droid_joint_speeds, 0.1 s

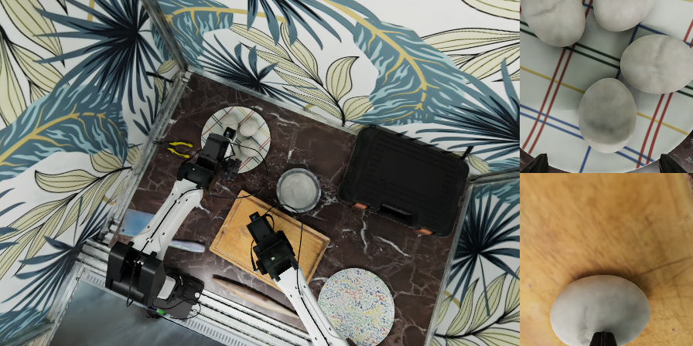R joints 55 130 114 -74 2 1, 250 61 64, -1 0 -100, 82 -58 0, 0. L joints 1 108 76 -33 -1 1, 444 317 73, 41 1 -91, 1 -100 -1, 79. Camera 331 141 909, 14 6 -99, 42 -91 0

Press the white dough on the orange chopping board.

[0.00, -0.17, 0.05, 0.03, -0.01, -0.01, 1.00, 0.00, 0.00, -0.02, 0.02, 0.01, 0.00, 0.13]
